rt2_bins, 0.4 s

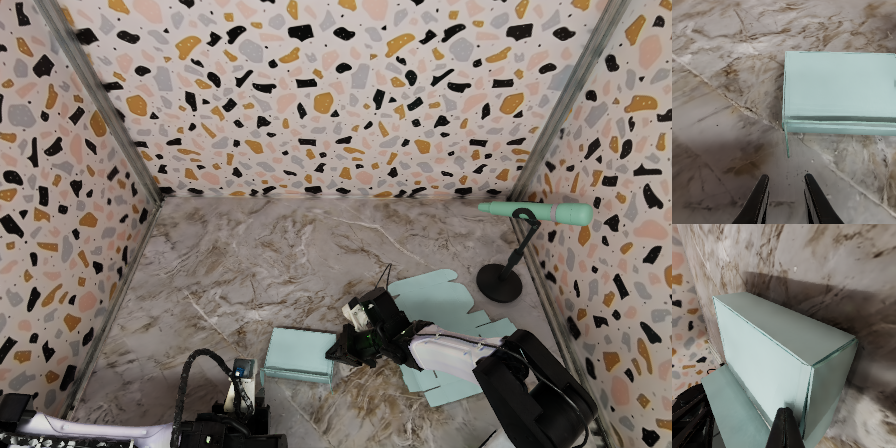R 224 -6 53, 1 77 -64, -3 -64 -77, 0. L 127 145 88, 73 -6 -68, -6 -100 1, 23. Camera -74 -29 859, 65 2 -76, 2 -100 -1

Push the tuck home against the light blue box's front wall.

0 128 128 128 128 128 128 255 137 119 121 124 128 120 171
